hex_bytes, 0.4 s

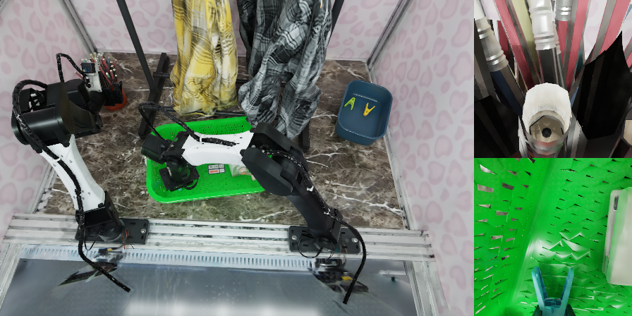R -169 831 346, -20 98 2, 87 16 46, 18. L -444 766 700, 4 29 96, 100 -1 -4, 92. Camera 857, 2 88 47, 100 -2 0

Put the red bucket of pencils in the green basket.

7FA7F17FD800800800FFF80080080080080080073C
